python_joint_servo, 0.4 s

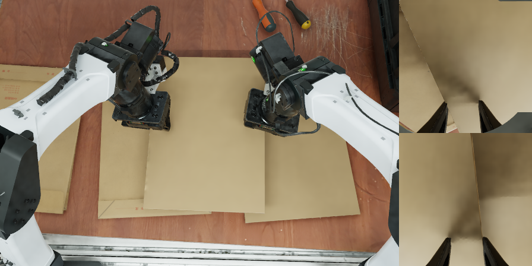R joints 31 103 74 -50 -9 41, 305 -97 85, 7 24 -97, -17 -95 -25, 40. L joints -26 109 80 -59 15 -15, 301 109 79, -8 -26 -96, -18 -95 27, 41. Camera -1 -1 878, 34 3 -94, 2 -100 -2
right.servo_j([0.539, 1.796, 1.288, -0.875, -0.165, 0.713])
right.gripper.move(0.040)
left.servo_j([-0.447, 1.897, 1.393, -1.027, 0.269, -0.267])
left.gripper.move(0.041)

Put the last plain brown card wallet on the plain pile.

right.servo_j([0.160, 1.688, 1.137, -0.962, -0.348, 0.157])
left.servo_j([-0.761, 2.092, 1.667, -0.886, 0.268, -0.742])
left.gripper.move(0.040)
